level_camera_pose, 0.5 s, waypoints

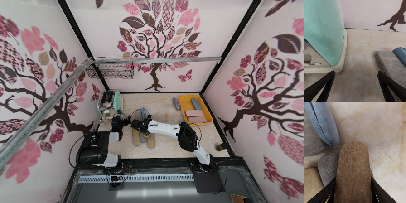R -40 747 311, 6 92 38, 98 1 -19, 60. L -267 730 426, -4 43 90, 100 -4 6, 94. Camera 801, 0 77 64, 100 1 0
R490687328506592538598501481060 L433682356496543590600496506094

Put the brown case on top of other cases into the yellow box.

R495668331505592539598502482019
